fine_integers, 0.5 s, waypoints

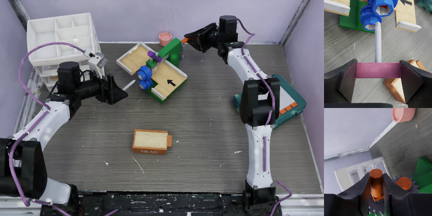R 626 -116 171, 72 55 -42, -30 -30 -90, 18. L 369 148 180, 54 -75 -39, -63 -67 40, 64. Camera -153 4 980, 49 -1 -87, -1 -100 0
62640,-11565,17090,-18743,8617,-6128,1796,36889,14758,17988,20880,-5264,10968,6383

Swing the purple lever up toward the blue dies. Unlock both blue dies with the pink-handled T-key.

62678,-11526,17089,-18744,8618,-6127,548,35193,15098,15133,22172,-8971,13925,5130
